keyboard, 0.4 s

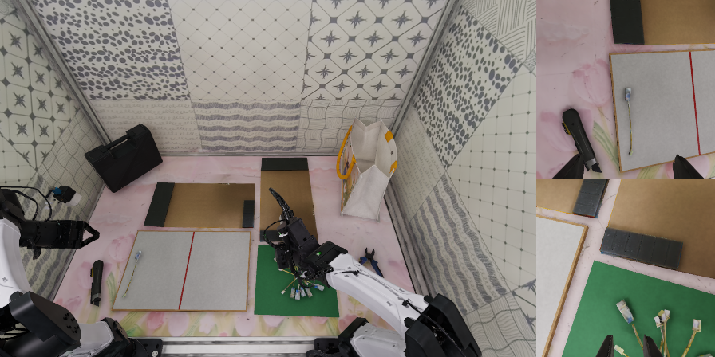R 53 781 367, -25 82 52, 96 13 26, 22. L -479 667 352, 25 87 42, 97 -22 -11, 63. Camera 896, 0 77 63, 100 0 0

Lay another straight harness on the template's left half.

R> d13 f13 w1 k1 l2 L> x1
